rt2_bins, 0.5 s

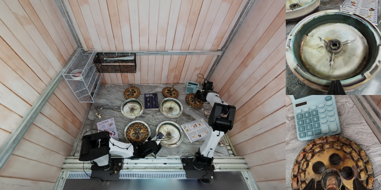R 507 -436 94, 57 -13 -81, -46 -87 -18, 50. L 133 -58 70, 53 -66 -53, -78 -63 0, 0. Camera -138 49 907, 64 1 -77, 0 -100 -2

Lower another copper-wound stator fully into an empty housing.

0 128 127 128 127 128 127 229 128 129 127 128 128 129 255
